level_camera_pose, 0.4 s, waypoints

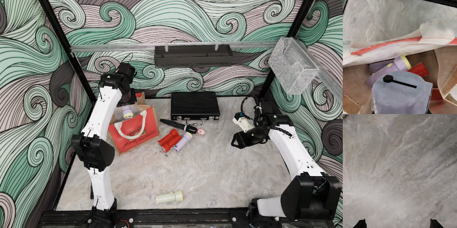R 287 711 441, -29 92 27, 91 18 37, 58. L -238 611 612, -21 86 46, 95 7 31, 36. Camera 879, -2 75 66, 100 3 0
R572678360471592527591518537058 L441653403479586546595507531036

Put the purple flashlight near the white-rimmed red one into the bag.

R572678360470592527591518537059 L439669407483583553598514510018
